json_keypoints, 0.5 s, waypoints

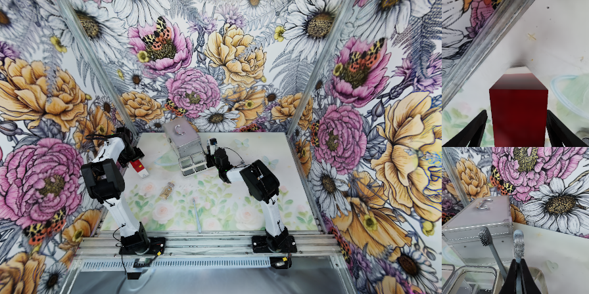R 484 11 152, 88 44 -15, 44 -90 -7, 7. L 409 440 117, 17 15 -97, 67 -74 0, 77. Camera -149 -51 902, 65 -1 -76, -1 -100 0
{"right": {"points": [377.9, -42.1, 170.1, 478.0, 23.1, 153.0, 489.8, -0.8, 151.2]}, "left": {"points": [388.8, 422.4, 233.7, 442.0, 404.4, 117.1, 376.5, 476.4, 116.7]}}

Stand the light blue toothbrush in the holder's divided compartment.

{"right": {"points": [377.9, -42.1, 170.1, 475.5, 28.2, 153.4, 492.2, -5.8, 150.8]}, "left": {"points": [388.4, 422.3, 232.9, 436.4, 409.6, 116.1, 380.7, 470.7, 115.8]}}
